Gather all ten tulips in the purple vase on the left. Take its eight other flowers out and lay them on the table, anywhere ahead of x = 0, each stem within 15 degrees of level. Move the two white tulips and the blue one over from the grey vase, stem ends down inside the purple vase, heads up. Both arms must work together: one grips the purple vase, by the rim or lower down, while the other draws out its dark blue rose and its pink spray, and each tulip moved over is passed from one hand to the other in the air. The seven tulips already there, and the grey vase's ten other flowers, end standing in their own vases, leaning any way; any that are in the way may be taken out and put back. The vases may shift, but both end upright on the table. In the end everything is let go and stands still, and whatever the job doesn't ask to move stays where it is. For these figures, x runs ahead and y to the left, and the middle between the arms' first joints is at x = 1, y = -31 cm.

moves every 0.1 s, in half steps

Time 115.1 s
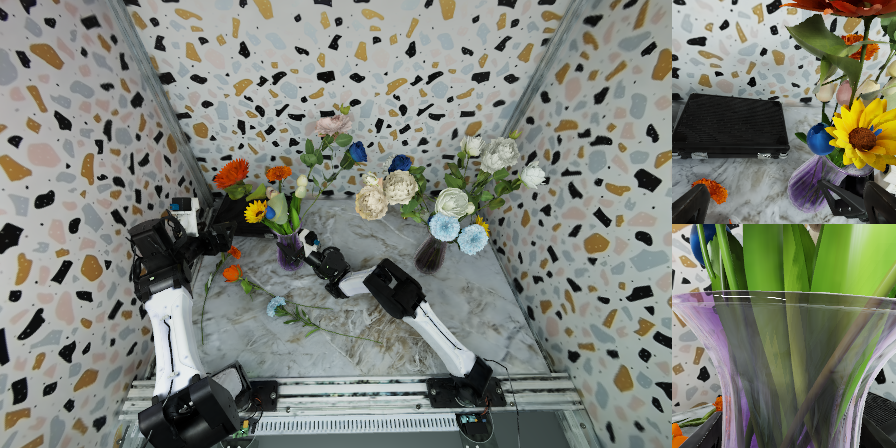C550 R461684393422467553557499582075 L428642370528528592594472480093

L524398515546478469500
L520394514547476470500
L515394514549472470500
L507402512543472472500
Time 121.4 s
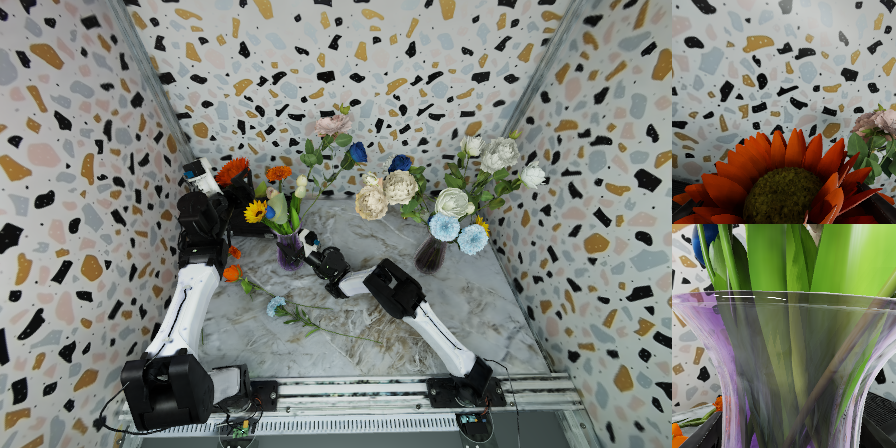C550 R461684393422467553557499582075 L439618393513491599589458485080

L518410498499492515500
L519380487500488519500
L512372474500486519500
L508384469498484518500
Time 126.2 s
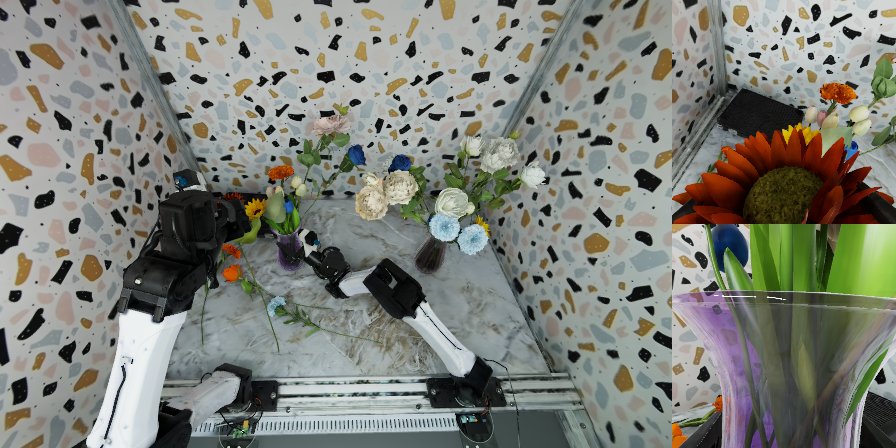C550 R461684393422467553557499582075 L441615354488541590594476524080

L493550515489508483500
L490552519489508481500
L477568523484506478500
L489552517488506483500
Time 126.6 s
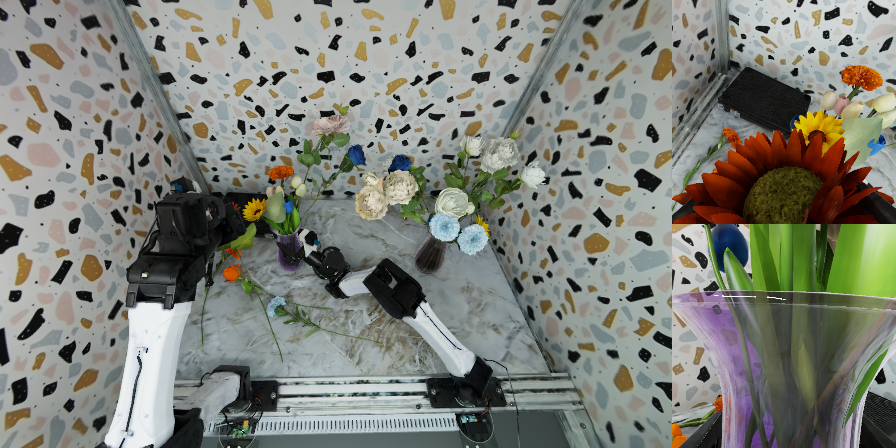C550 R461684393422467553557499582075 L436624357490550586591471528080

L495554521487510481500
L491558522484510480500
L478574527480506480500
L488558521486506484500
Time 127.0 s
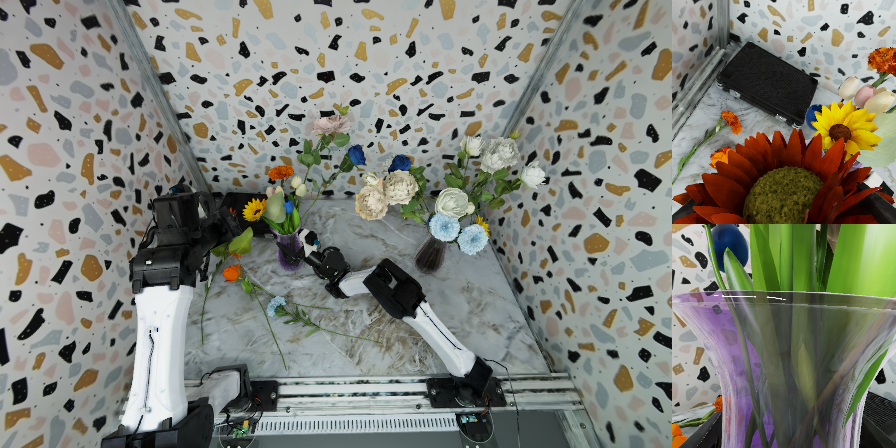C550 R461684393422467553557499582075 L432634360495560580589466531080

L492560520486508484500
L488558519485508482500
L475570524482504479500
L484558521486506484500
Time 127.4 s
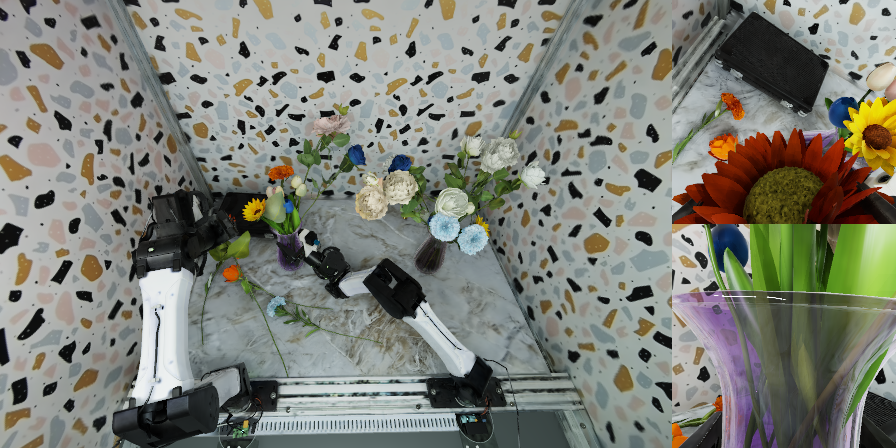C550 R461684393422467553557499582075 L428644364500568573586462535080

L488562519485506482500
L486560520485506482500
L477572523481504481500
L483560519484504485500
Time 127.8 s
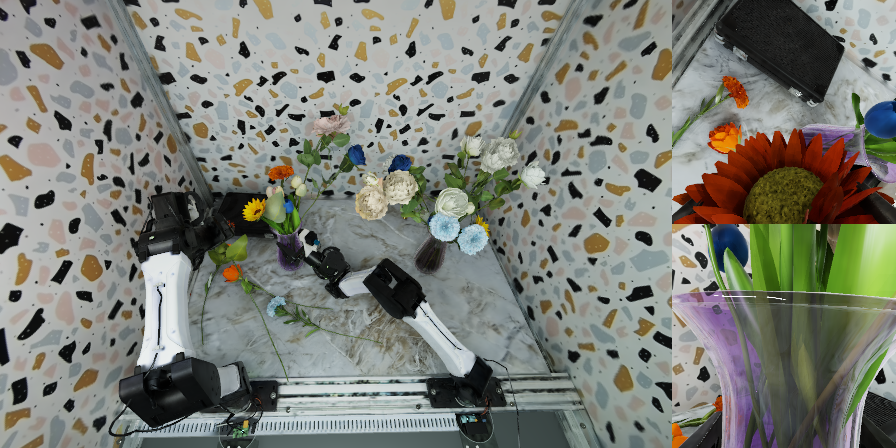C550 R461684393422467553557499582075 L424654368506575565583460539080

L487562517483504483500
L487562517483504483500
L480576522480504480500
L485560516483502483500
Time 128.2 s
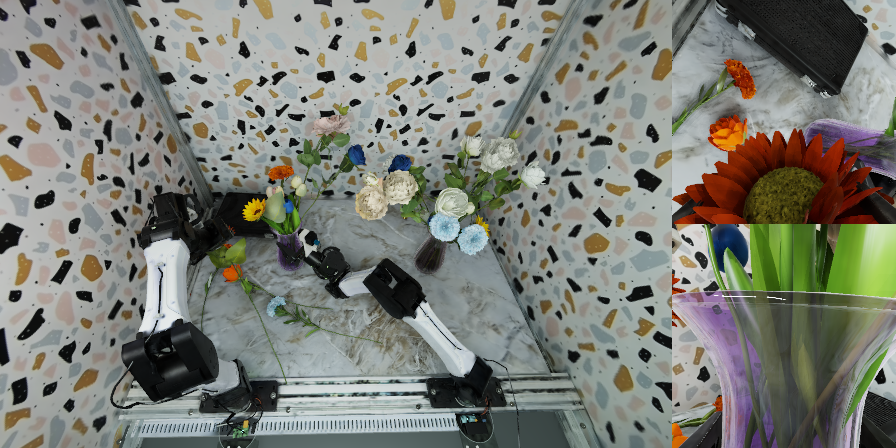C550 R461684393422467553557499582075 L420665371512582556580458544080

L498554524484502485500
L509550531486502486500
L513558542482500485500
L514544533487500488500
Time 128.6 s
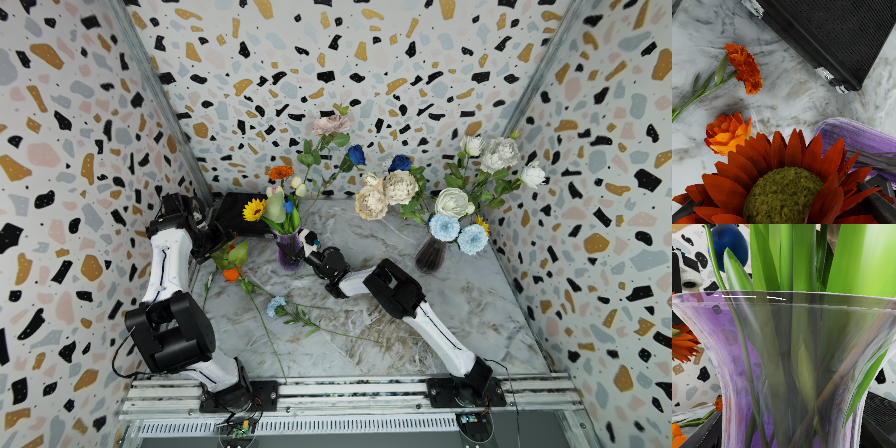C550 R461684393422467553557499582075 L420676376517587547578459548080

L522538539488498490500
L528532543488496491500
L535540555485494493500
L525536540487494494500
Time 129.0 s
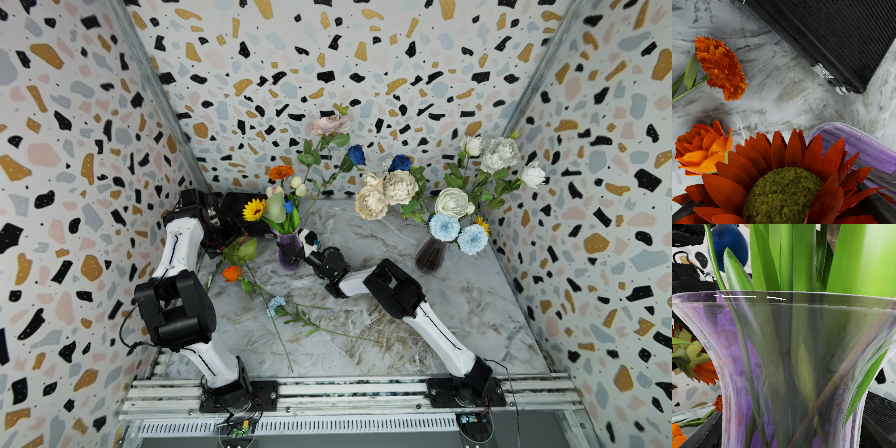C550 R461684393422467553557499582075 L425683384521589540577460549079

L524540536485492493500
L525540540483490493500
L529546551481490494500
L527542533481492494500
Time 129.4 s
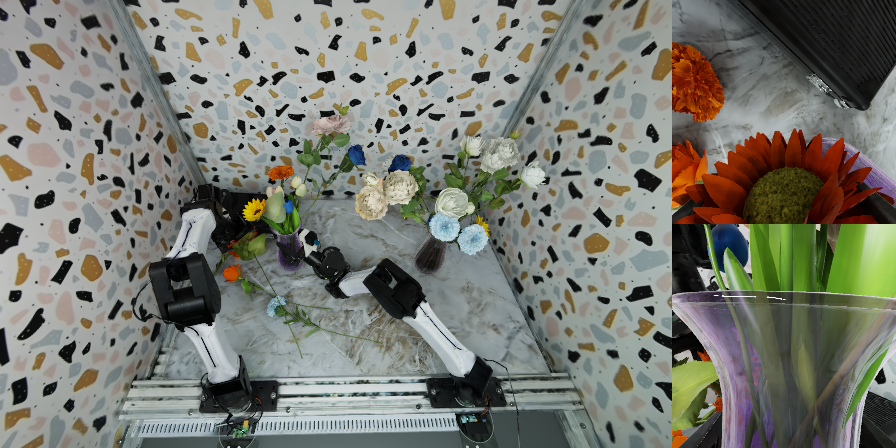C550 R461684393422467553557499582075 L429690393522591535576462552079

L525550523479492495500
L523552522479492495500
L523556530479490495500
L519566517481492494500
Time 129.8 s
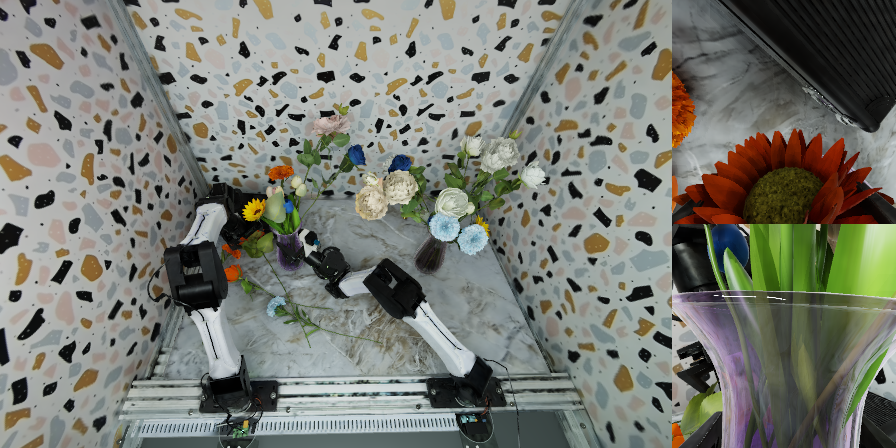C550 R461684393422467553557499582075 L433698399523593529575464556079

L515562501483494495500
L506550494488494496500
L502544493492494496500
L502538489492494496500
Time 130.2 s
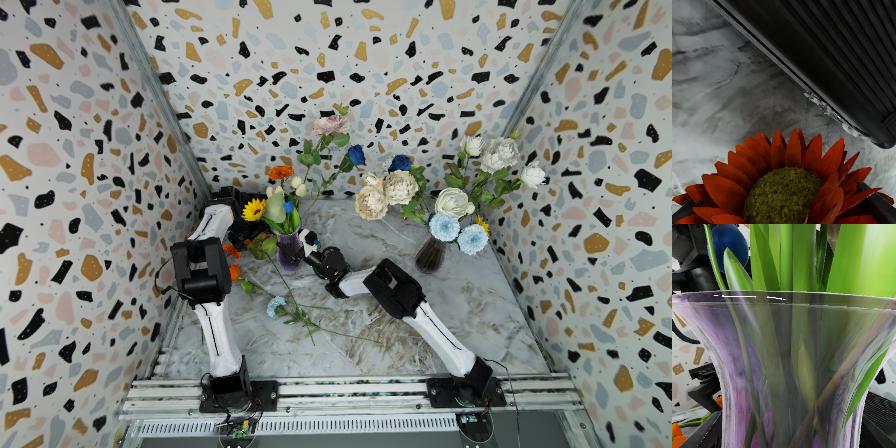C550 R461684393422467553557499582075 L434704401523594527574465557079

L501540485490494497500
L501538485490496497500
L501538485491496499500
L501540485490496497500
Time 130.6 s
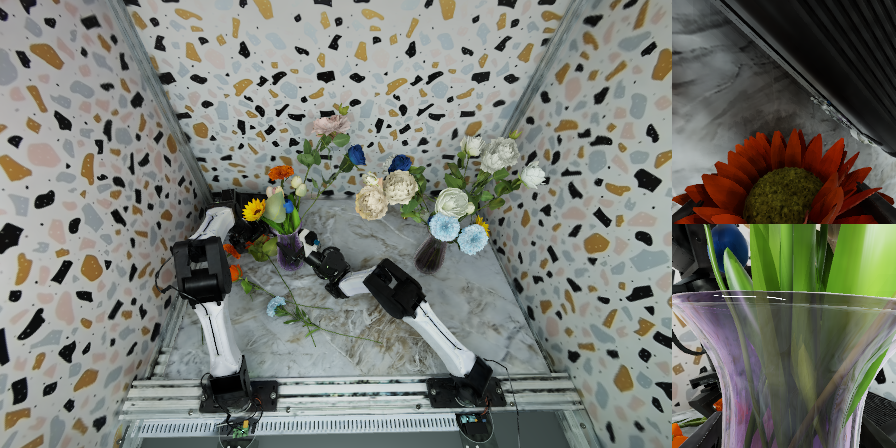C550 R461684393422467553557499582075 L434707401523594527574465557079

L500540483490496497500
L503538484490496497500
L502536482490496497500
L502528482490496497500
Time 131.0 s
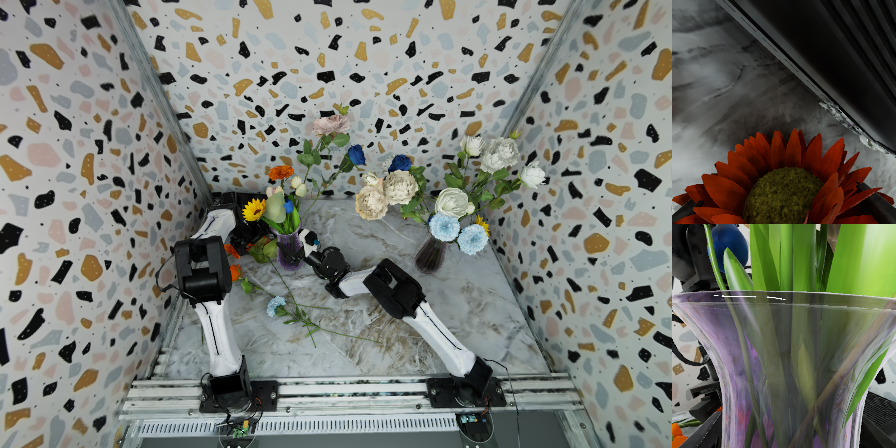C550 R461684393422467553557499582075 L434710401523594527574465557079

L502524482490496497500
L502522482490496497500
L502522482490496497500
L501522480490496497500
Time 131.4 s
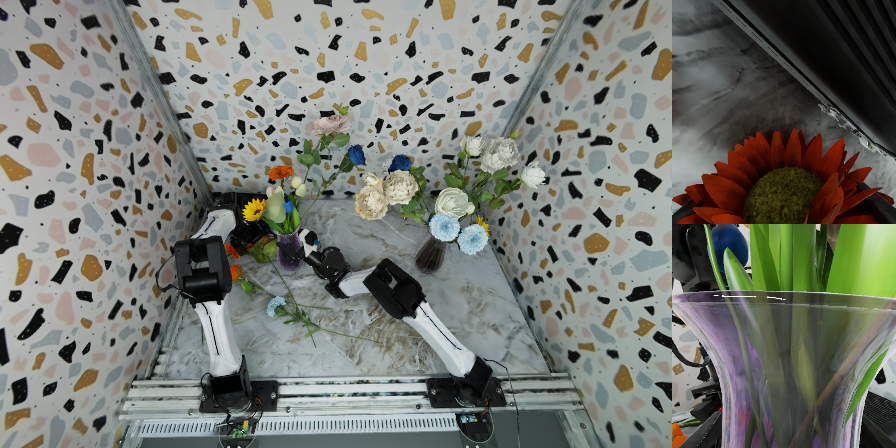C550 R461684393422467553557499582075 L434710401523593527574465557079

L503522480490496497500
L502518482490496497500
L500510489493498498500
L500504494
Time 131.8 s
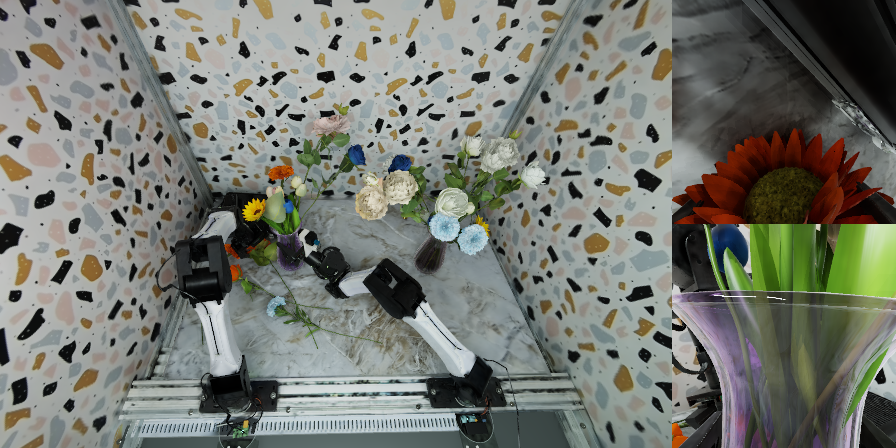C550 R461684393422467553557499582075 L435712400524594525573466559079

L500504494
L500502494
L501502496
hold
hold
hold
hold
L501502496
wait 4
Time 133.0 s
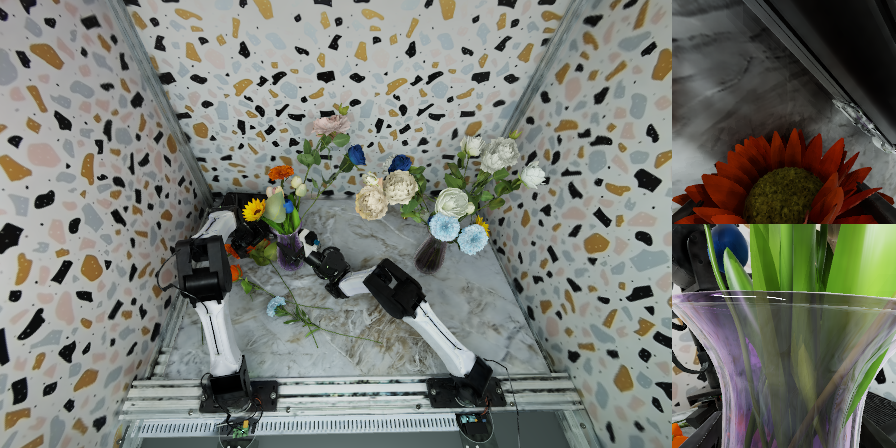C550 R461684393422467553557499582075 L435712400524594524573466559079

L499502498500500500514
L501502497500500500514
L500500500500500500509
L498494507
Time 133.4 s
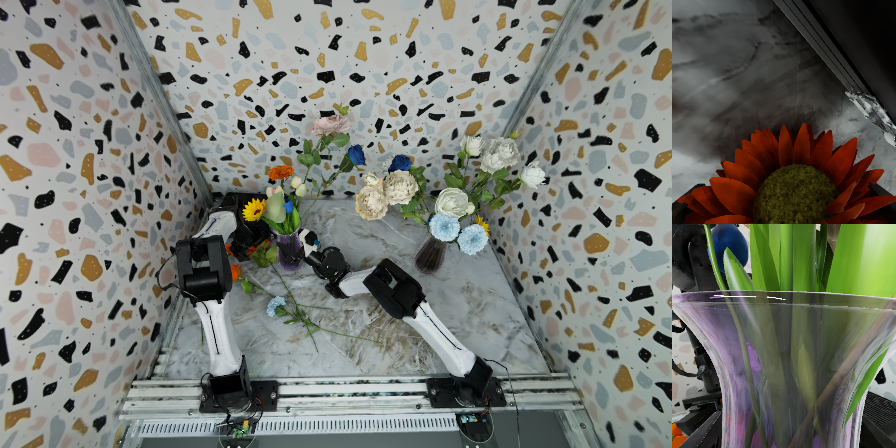C550 R461684393422467553557499582075 L435713398524595521573468561093

L497494510
L497494510
L499494509
L498494507
L496494508
L498494507
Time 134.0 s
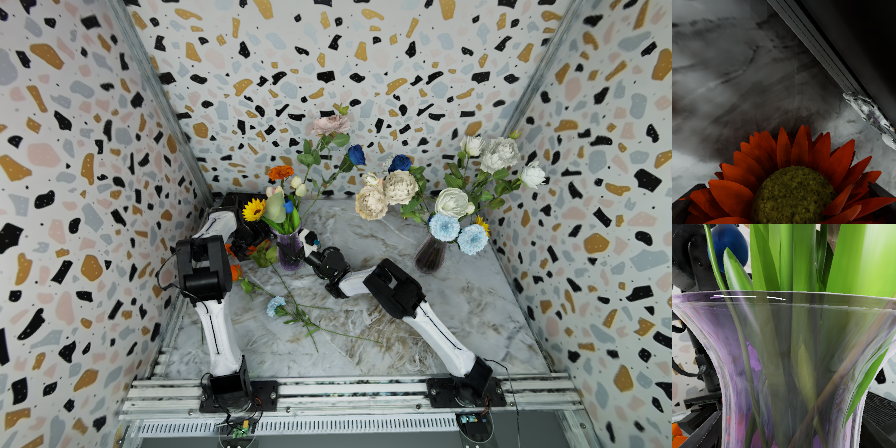C550 R461684393422467553557499582075 L435713399524595522573467560093

L499494504
L499494503
L499496503
L498496501
L498496501
L498496501
L500496500
L500496500
L500496500
hold
L500496500
hold
L497470497502500499495
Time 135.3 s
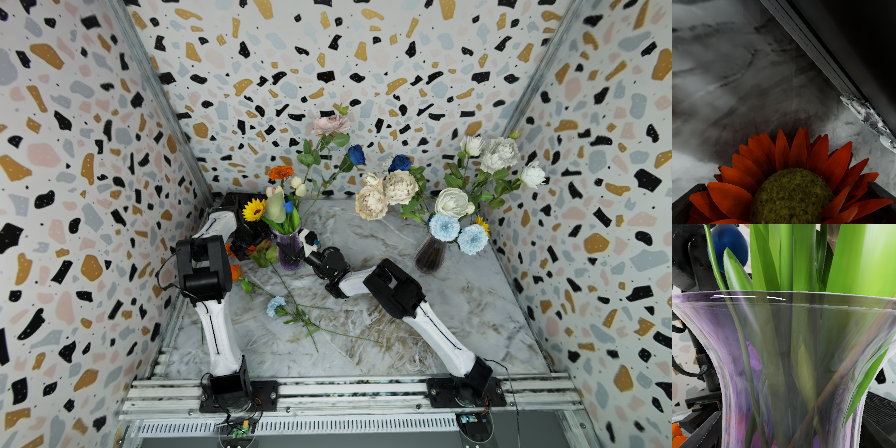C550 R461684393422467553557499582075 L435713399524594523573467560092

L494444494503500501495
L484408485504502501490
L475380479510504503490
L457372458519514506491
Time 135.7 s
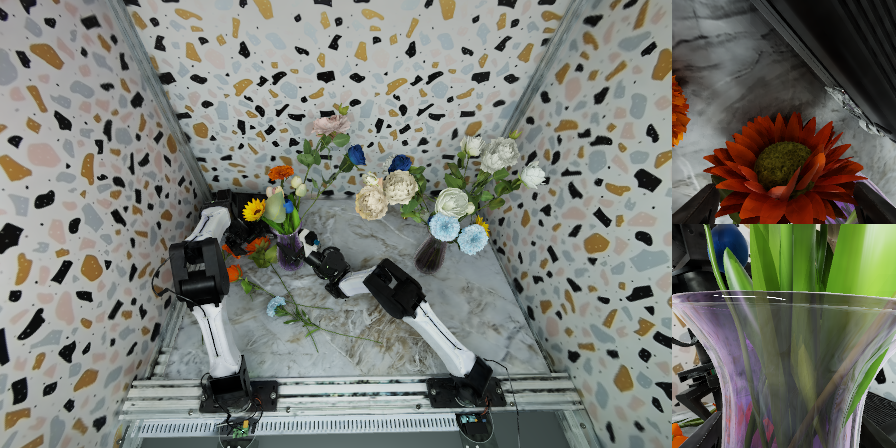C550 R461684393422467553557499582075 L432702397523594525573466559079

L447382434526522508495
L451406428531530508500
L463430433531536510500
L486450456535540509500
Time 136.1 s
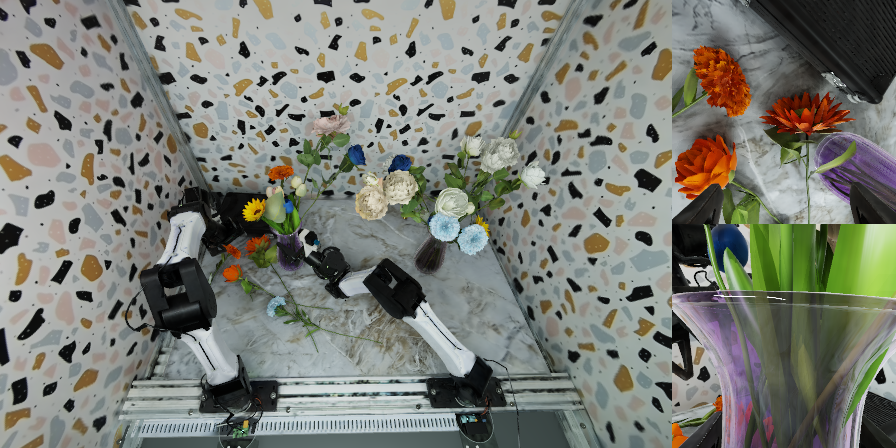C550 R461684393422467553557499582075 L422686386521590538579462547076

L499458475539544509500
L509460490544544510500
L510458499548542510500
L515456505550542510500
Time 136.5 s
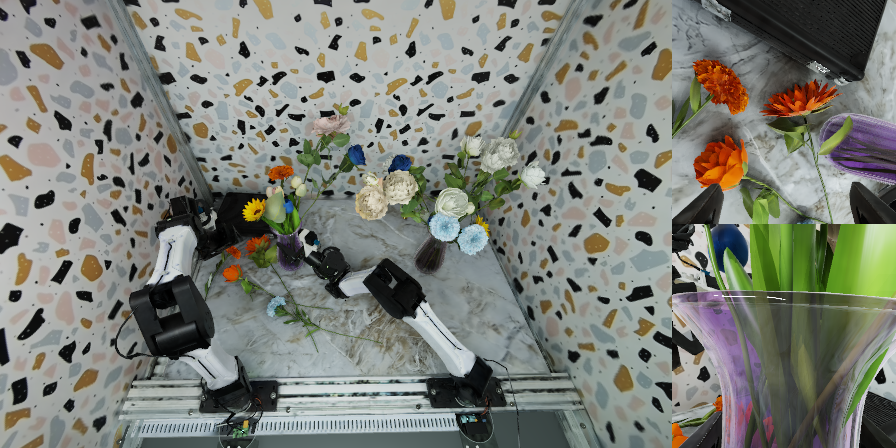C550 R461684393422467553557499582075 L421682380524584549588459526076

L518456508550542510500
L519454512553542511500
L522454509553542511500
L522450509555542510500
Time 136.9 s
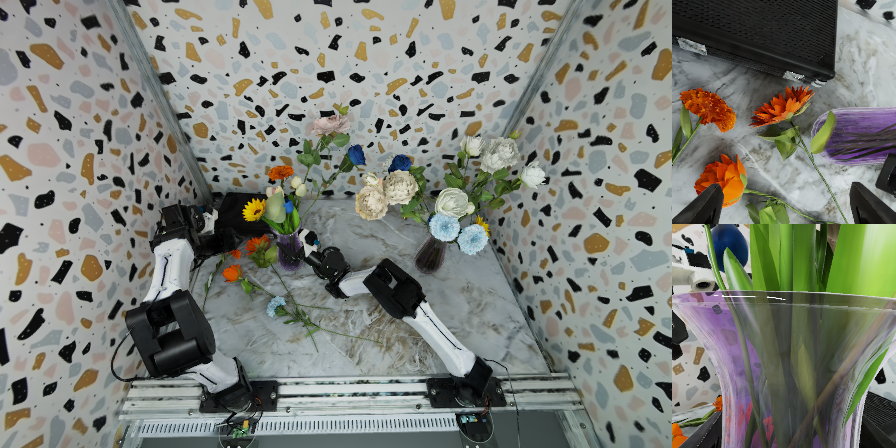C550 R461684393422467553557499582075 L422678379530574560592460503076

L522444509555542510500
L524440508554542508500
L527438505554542508500
L530434500554542508500
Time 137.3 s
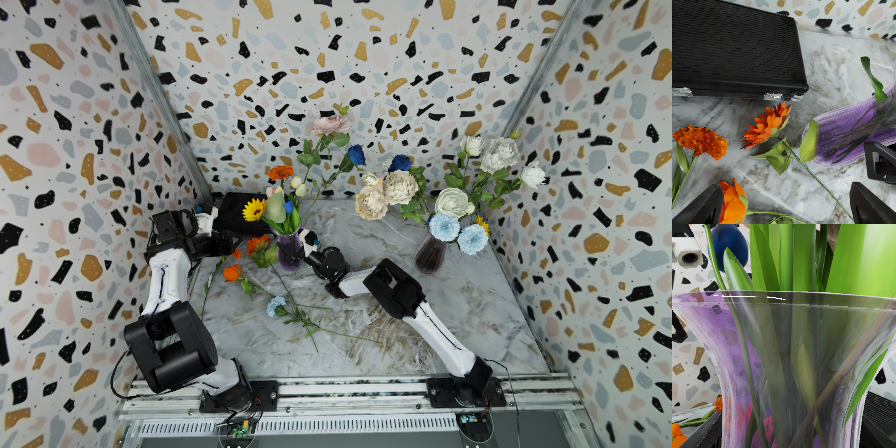C550 R461684393422467553557499582075 L424672378538561570592465480076

L531432497554542508500
L532426495556542508500
L533422492555544506500
L536420489555544506500
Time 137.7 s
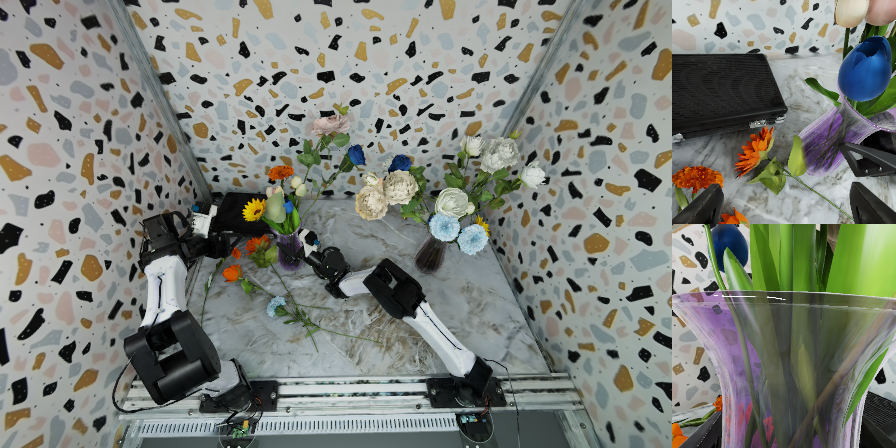C550 R461684393422467553557499582075 L426664377548546575588475459076

L538418486553544506500
L537416485553544506500
L536414483555544506500
L534410482555544506500
